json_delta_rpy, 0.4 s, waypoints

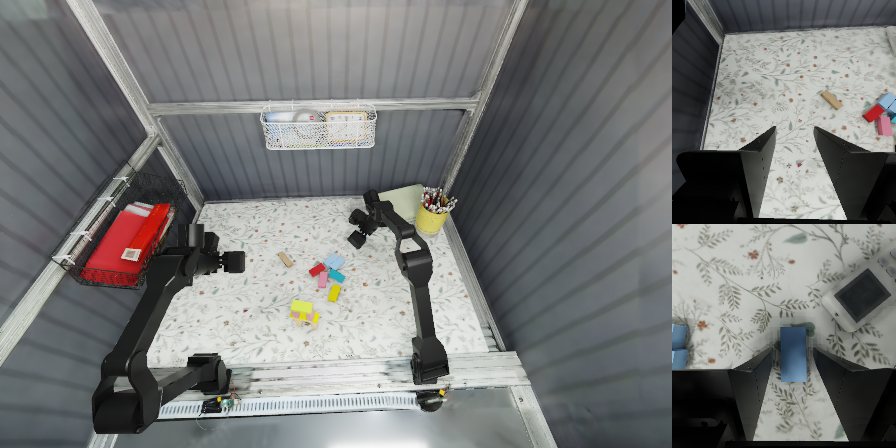R 513 -168 19, 24 29 -93, 77 -64 0, 46. L 297 293 210, 57 -2 -82, -4 -100 0, 44. Camera -129 -53 892, 63 -1 -78, -4 -100 -2

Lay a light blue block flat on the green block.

{"right": {"position": {"x": 0.6, "y": 0.4, "z": -0.6}, "rotation": {"roll": 0.1, "pitch": 0.1, "yaw": 0.0}, "grip": 0.23}, "left": {"position": {"x": -0.1, "y": 0.0, "z": -0.2}, "rotation": {"roll": 0.0, "pitch": 0.1, "yaw": 0.0}, "grip": 0.52}}
